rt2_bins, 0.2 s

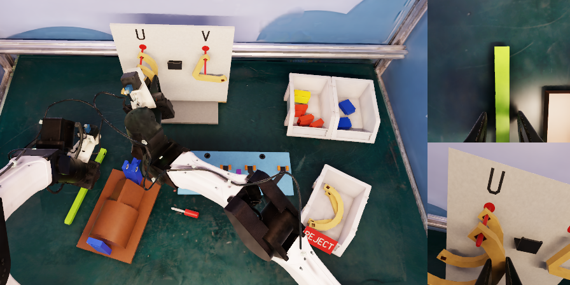R 526 110 192, 100 -2 0, -2 -97 26, 13. L 367 281 17, 33 -10 -94, -29 -96 0, 35. Camera -2 -3 859, 48 -4 -88, -2 -100 3

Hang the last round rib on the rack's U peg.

0 132 128 128 128 128 128 255 128 128 128 128 128 128 162
